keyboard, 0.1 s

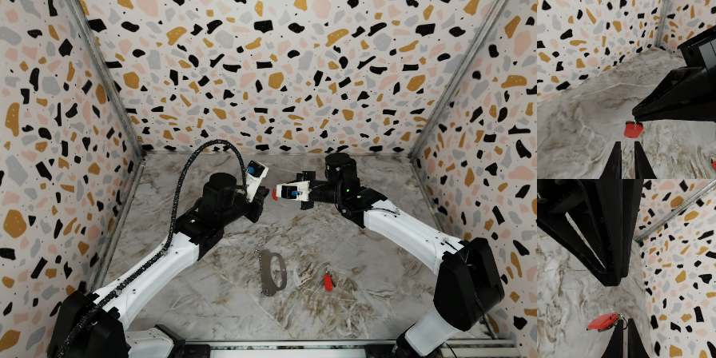R 51 628 495, -85 37 39, 4 -68 73, 5. L 3 613 469, 61 36 70, 76 -1 -65, 12. Camera 875, 2 77 64, 100 -2 0

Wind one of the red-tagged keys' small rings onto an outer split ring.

R> f1 x5 L> x1
